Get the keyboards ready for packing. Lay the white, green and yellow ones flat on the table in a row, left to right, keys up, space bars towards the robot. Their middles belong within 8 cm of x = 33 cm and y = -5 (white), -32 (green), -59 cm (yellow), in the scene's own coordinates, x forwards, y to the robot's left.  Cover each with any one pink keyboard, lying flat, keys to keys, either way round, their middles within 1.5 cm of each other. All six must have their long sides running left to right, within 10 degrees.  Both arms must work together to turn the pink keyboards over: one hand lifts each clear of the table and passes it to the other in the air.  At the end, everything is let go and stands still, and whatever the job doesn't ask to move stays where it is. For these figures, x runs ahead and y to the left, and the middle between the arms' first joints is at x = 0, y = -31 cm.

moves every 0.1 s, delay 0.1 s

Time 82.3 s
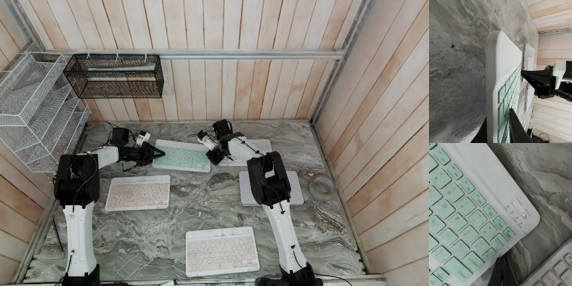C551 R493724414463587533564498577000 L442712410586541529543410502012

R505510491495498498500 L500482505502498495493
R506510492495498498500 L500490504500498497495
R507507493495498498500 L499489505501498498495
R508504494496499498500 L498489505502498500495
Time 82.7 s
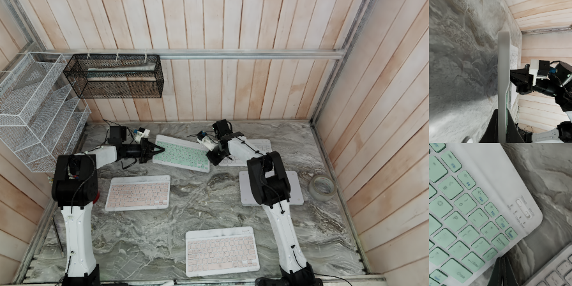C551 R493724413462587532563499578000 L444707410590534529535406503006

R508501495496499498500 L497488505
R508498496497499498500 L497487505503499500495
R508496497497499498500 L496486506503499500495
R506495499 L496486506503499500495
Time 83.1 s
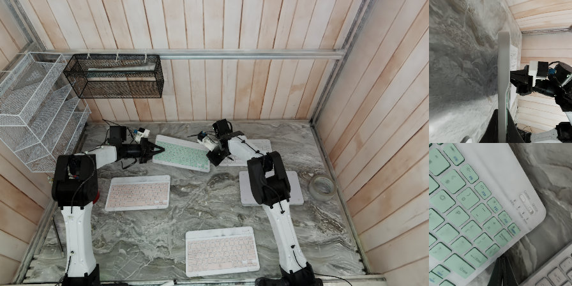C551 R494724412463588529562500578000 L443707410590534529534406503006

R505496501 L496486506503499500495
R504497501 L497486506504499500495
R504498502 L498486506504499500495
R504497502 L498486506504499501495
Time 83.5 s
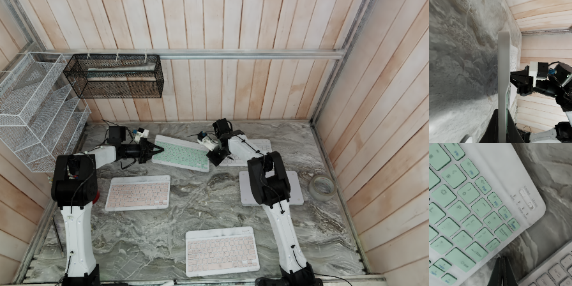C551 R494723411464589527562501578000 L443707410590534529534406504006

R504497503 L499487506504499501495
R504497503 L500487505504500500495
R503498503 L501489503504500500495
R503499502 L501489501503501500495
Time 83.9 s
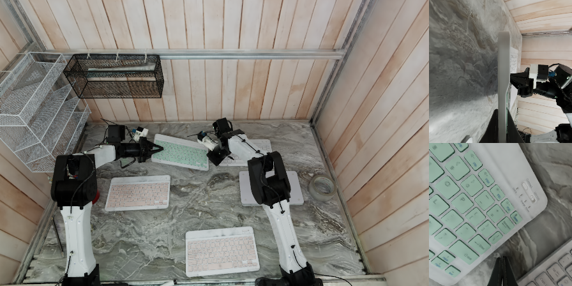C551 R494723411464589527561501579000 L442706411589534530535406504006

L501490501503501500495
L501491501503501500495
L501493500
L501497499
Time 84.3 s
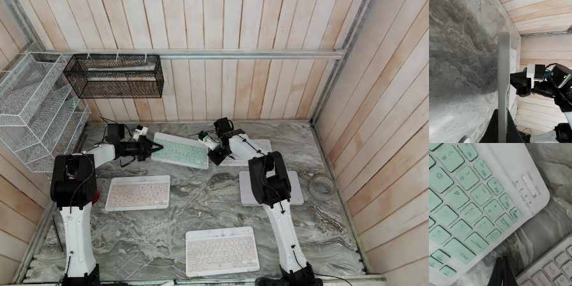C551 R495723412464589528561500579000 L442704412589534531535406503006

hold
L501501499
hold
L501501499
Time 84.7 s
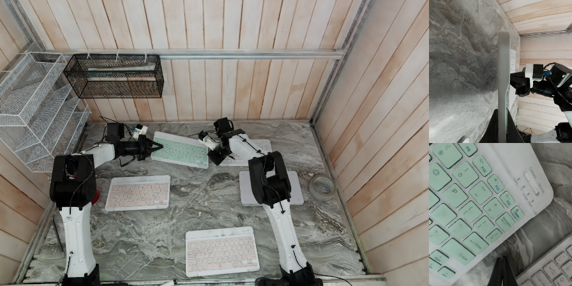C551 R495723412464589528561500579000 L442703412589534531535406501006

hold
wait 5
R507489500
R514478500
R513470483497504504540
